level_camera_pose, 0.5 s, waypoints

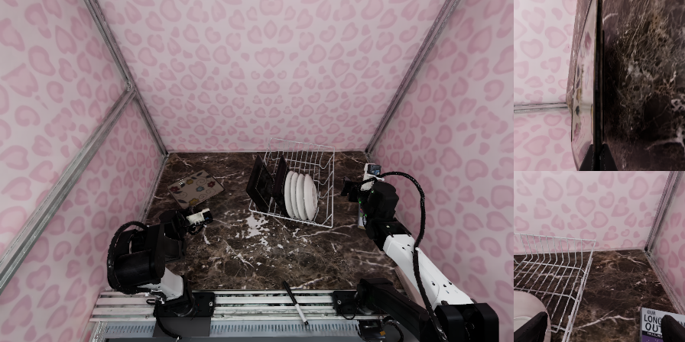R 372 635 476, 12 29 95, 99 -2 -12, 93. L -292 810 457, 2 42 91, 21 89 -41, 6. Camera 876, -1 77 64, 100 1 0
R593659369512529595599498488093 L427702364502542591521589459006

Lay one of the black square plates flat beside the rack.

L429705366504532595519593468000
